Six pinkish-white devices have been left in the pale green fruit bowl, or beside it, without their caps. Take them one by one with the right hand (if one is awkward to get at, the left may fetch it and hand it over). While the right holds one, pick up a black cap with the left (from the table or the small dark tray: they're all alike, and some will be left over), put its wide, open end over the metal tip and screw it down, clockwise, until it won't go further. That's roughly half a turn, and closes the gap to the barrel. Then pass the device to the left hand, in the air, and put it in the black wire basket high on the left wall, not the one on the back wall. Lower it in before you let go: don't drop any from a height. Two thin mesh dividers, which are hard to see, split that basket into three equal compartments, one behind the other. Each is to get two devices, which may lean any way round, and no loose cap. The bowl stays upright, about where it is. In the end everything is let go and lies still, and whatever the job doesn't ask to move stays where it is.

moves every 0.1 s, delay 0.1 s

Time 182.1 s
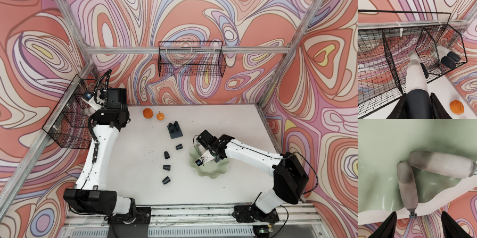C551 R554698354519588545443473577060 L410629370422543546540477589032

R510504500499502494500 L478494495497489505490
R508503499499501495500 L486491491497492506490
R505501498499501497500 L490493489496494506490
R503500499 L490495490495494506490
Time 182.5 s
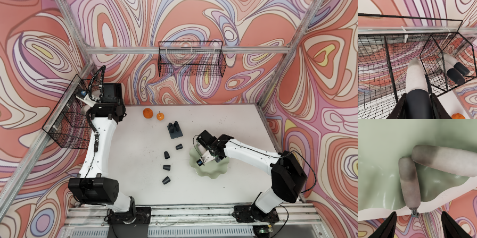C551 R556699354524587544442476578060 L407629371420543543535476590032

L491495490495494506490
L491495490495494506490
L492496491496495505490
R498499501 L493498494497496504490
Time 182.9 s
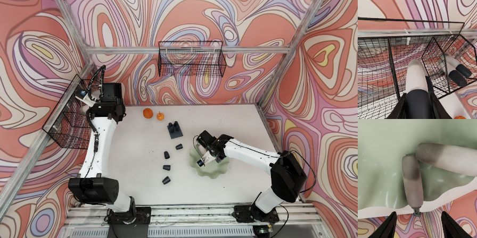C551 R557699354525587543442478579060 L405628370418541539533478592032

R498499501 L496499496497498502490
R498499501 L498500498
R498499501
R498499501
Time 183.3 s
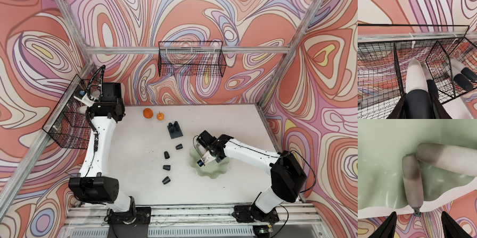C551 R557699354525587543442478579060 L404627368416540537531481593032

R498499501
hold
hold
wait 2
R499505504499499499490 L497510506501498495490
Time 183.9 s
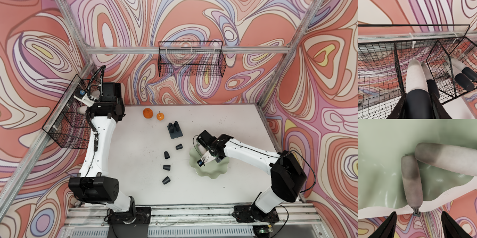C551 R557699354525587543443477579058 L404627368416540536531482593032

R499510508497499497490 L493519511501496490490
R502518509495500495494 L486529518501492486490
R504524508493500493500 L483536522501490483490
R506525505493499493500 L485536519501490484490
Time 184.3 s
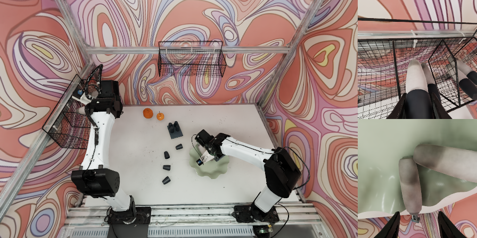C551 R557704356529587539443483580051 L399633373417547529522480595032

R506524504493498493500 L489533514500492485490
R507523502493499493500 L494526508500494487490
R508524500492499493500 L495520507501495489490
R507518499494499495500 L499514505501497493490
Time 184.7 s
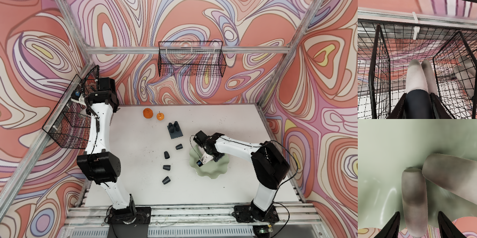C551 R559713358536588531443494582051 L394641377420556521511479597032

R506511498495498496500 L501510504501498495490
R503504498498498498500 L504505501501500497514
R502502498 L504502500501500499514
R502502498 L504502500501500499512
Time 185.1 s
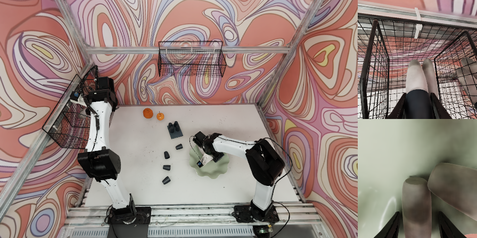C551 R560714358537588530443496582051 L393641377420557520509478597044

R502502498 L504502500
R503502497 L509490498503506503500
R503502497 L515478496505511507500
R502502498 L529468484506518510500
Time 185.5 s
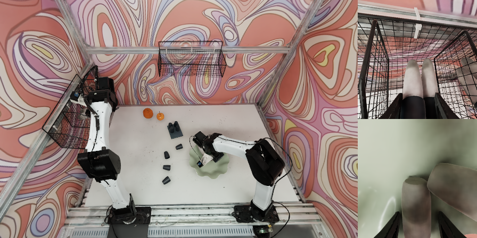C551 R560714358537588530442497581051 L394641377420555524512477596044

R503502498 L541461471505523512500
R503502498 L559465462504530511500
R502502498 L570473460503535509500
R502502498 L581496479495543507500
